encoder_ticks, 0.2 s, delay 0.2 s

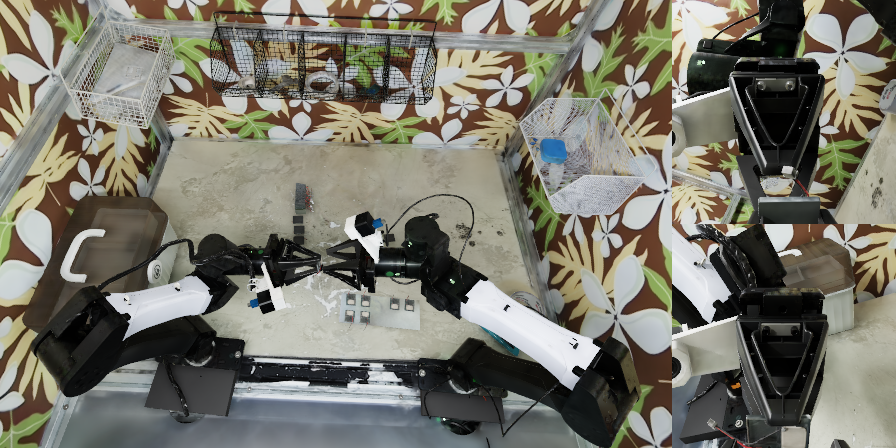R joints 47 58 38 7 -40 6, 140 13 282, 1 98 -18, 96 -6 -26, 40. L joints -35 60 13 64 53 61, 140 43 272, 1 -99 16, -27 -16 -95, 22. Camera -169 -16 926, 52 3 -85, 9 -100 2
2584,2709,2485,2125,1591,2115,40,1647,2726,2192,2776,2649,2745,22

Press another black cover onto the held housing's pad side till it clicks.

2515,2640,2480,2036,1519,2087,40,1647,2726,2192,2778,2650,2745,8
